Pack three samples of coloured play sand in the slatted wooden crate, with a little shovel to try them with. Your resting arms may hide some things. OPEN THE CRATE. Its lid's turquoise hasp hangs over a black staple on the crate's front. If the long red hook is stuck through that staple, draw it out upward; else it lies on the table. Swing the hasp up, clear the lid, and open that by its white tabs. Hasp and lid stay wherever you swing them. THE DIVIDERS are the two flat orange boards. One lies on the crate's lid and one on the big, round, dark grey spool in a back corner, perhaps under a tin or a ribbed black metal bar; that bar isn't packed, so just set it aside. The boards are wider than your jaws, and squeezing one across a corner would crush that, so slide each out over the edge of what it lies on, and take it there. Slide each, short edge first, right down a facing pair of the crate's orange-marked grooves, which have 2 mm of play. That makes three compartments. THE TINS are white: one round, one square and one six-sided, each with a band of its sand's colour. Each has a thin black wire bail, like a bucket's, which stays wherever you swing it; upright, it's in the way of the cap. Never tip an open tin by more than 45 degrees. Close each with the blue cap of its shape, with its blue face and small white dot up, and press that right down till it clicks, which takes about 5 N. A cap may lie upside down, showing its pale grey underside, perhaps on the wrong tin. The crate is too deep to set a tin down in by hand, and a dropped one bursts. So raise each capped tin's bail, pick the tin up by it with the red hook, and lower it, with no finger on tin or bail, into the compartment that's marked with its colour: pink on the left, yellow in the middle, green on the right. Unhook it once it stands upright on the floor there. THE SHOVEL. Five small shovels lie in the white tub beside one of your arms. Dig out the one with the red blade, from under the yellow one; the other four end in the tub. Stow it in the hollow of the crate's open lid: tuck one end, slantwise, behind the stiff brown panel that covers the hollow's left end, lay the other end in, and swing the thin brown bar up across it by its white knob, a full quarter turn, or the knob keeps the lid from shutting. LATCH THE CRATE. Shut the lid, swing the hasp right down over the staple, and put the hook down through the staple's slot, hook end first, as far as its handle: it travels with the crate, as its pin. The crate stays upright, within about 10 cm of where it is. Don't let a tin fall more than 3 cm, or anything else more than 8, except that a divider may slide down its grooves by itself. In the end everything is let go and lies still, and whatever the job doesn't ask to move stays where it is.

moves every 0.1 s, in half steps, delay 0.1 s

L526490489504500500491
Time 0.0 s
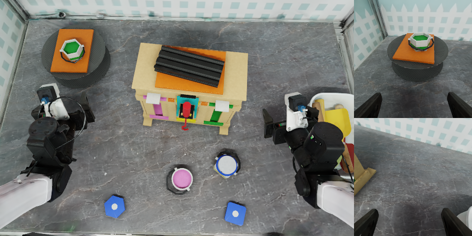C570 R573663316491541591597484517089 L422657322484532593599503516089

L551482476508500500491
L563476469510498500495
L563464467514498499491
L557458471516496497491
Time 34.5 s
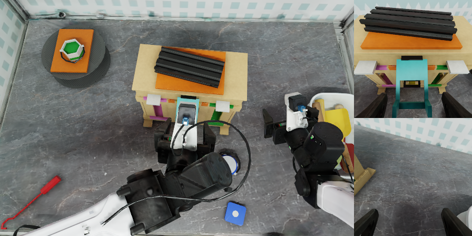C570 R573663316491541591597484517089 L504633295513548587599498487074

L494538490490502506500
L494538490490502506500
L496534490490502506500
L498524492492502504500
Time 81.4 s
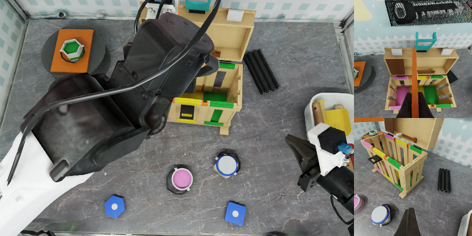C570 R558629284450539577583496556000 L496589317515552584599496486006

R485508487496490504500 L500562542496494508495
R492506492498494504500 L506562536496498508495
R496504496 L509548524496500508495
L507544518496502508495
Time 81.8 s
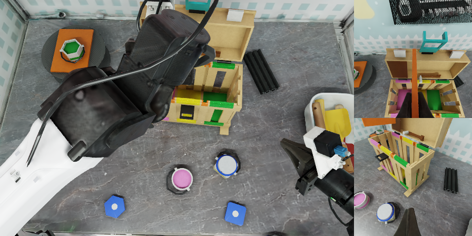C570 R557631282446539574580499560000 L495594322512552585599496488006

L507542516496502508495
R502498502 L505546516494502508495
R502498502 L505548516494502508495
R504498502 L505548516494502508495
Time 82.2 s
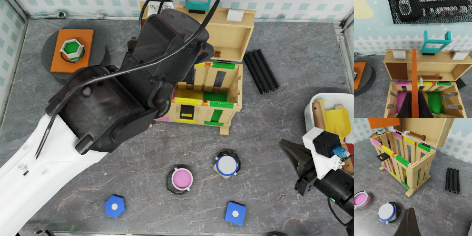C570 R556631282445539574580499560000 L495595324512551585599496489006

R502498502 L507548514494502508495
L507548514494502510495
L506544510494502508495
L504540506492502508495
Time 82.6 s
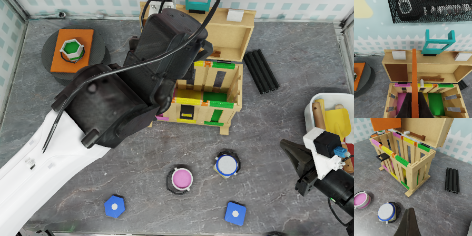C570 R557630282446539574580499560000 L495598326511551585599497489006

L504536502492502508495
L502534502494502508495
L502532500494502508495
L502532500494502508495
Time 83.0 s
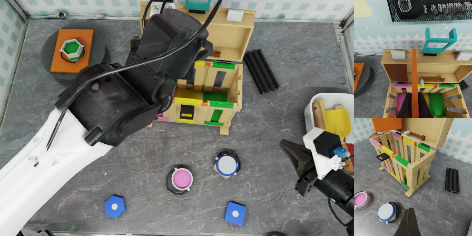C570 R557630282446539574580499560000 L496598326511552585599497488006

L502528500494502508495
L502522500496502506495
L502514500
L500508498
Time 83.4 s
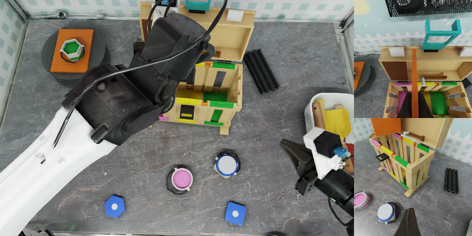C570 R557630282446539575581498559000 L496602326510554583599500488006

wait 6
L500496500
L500496500
L500496500
L500496500
L500496500
L500496500
L500496500
L500496500
L500496500
L500502502
L502508504
L502512506502500498495
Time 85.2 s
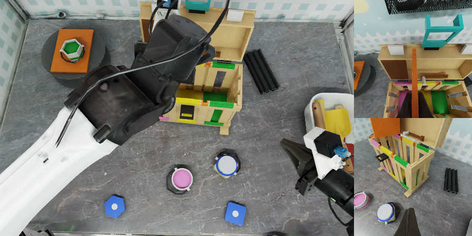C570 R557630283446539575581498559000 L496602327510554584599500487006

L500512504
L498506502
L498496500
L498494500
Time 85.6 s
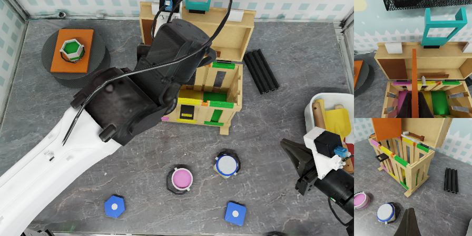C570 R557630283446539575581498559000 L497605327510554584599500487006

L496494500
L496496498
L496496498
L496496498
L496496498
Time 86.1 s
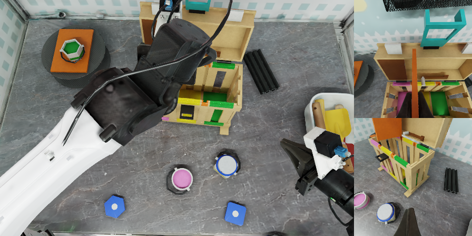C570 R557630283446539575581498559000 L497605327510554584599500487006

L496494498
L496494498
L498492498
L498494498
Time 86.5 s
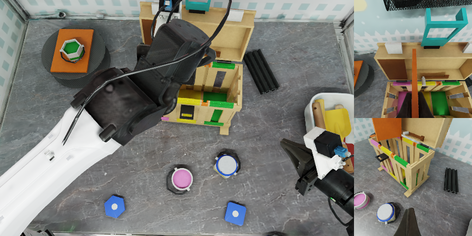C570 R557630283446539575581498559000 L496605327511554584599500487006

hold
hold
hold
hold
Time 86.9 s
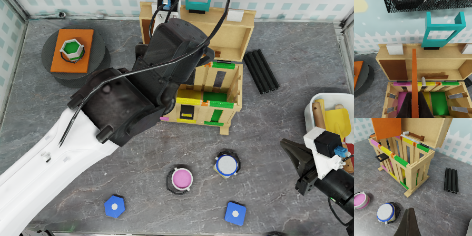C570 R557630283446539575581498559000 L496604327511553584599500487006

L500500502
hold
L502506504
L502510504502498498495
L504510504
L502514502
L502510502
L502508502
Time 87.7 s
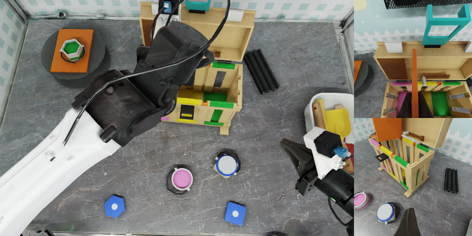C570 R557630283446539575581498559000 L496607327510554584599500487006

L500508502
L500508502
L500504500
L502502502504498498495
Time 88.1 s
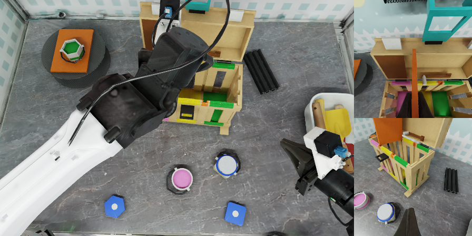C570 R557630283446539575581498559000 L496610327510554584599500487006

L502502502508498496495
L502502500512498495495
L502502500514498495495
L504496498516498497495
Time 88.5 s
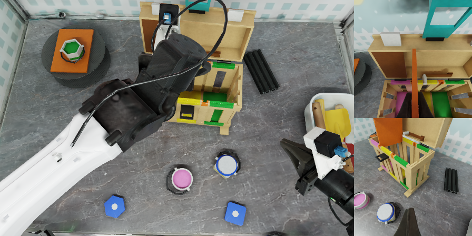C570 R557630283446539575581498559000 L496612327511552585599499487006

L504498498518498497495
L502496500516496499495
L502496500516496499495
L502494498516494499495
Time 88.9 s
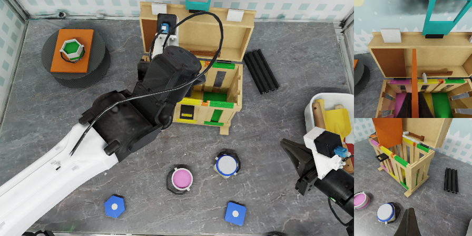C570 R557630283446539575581498559000 L496614326513548587599499486006

L500494498516494497495
L500496498512494499495
L500498496510496500495
L498500494510496500495
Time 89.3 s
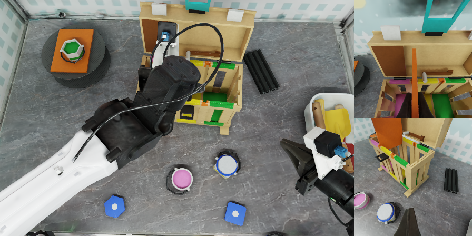C570 R557630283446539575581498559000 L496615325512545588599499486006

L498502492510496502495
L498500494508496502495
L498496496506496502495
L498494498504496502495
